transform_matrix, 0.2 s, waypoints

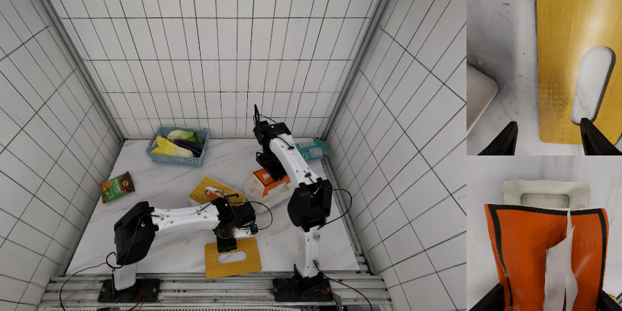R 381 -221 177, 8 -17 -98, -86 -52 2, 79. L 158 -34 50, 3 -1 -100, -99 -14 -3, 60. Camera -131 -63 885, 65 0 -76, 0 -100 0
right matrix: 0.509 -0.857 0.080 0.381 -0.840 -0.515 -0.169 -0.221 0.186 0.019 -0.982 0.177; gripper: 0.079
left matrix: 0.144 -0.989 0.031 0.158 -0.990 -0.144 -0.005 -0.034 0.010 -0.030 -1.000 0.050; gripper: 0.060

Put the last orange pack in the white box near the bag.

right matrix: 0.487 -0.867 0.104 0.388 -0.843 -0.498 -0.205 -0.228 0.229 0.013 -0.973 0.178; gripper: 0.074
left matrix: 0.129 -0.992 0.002 0.152 -0.992 -0.129 0.005 -0.036 -0.005 -0.003 -1.000 0.045
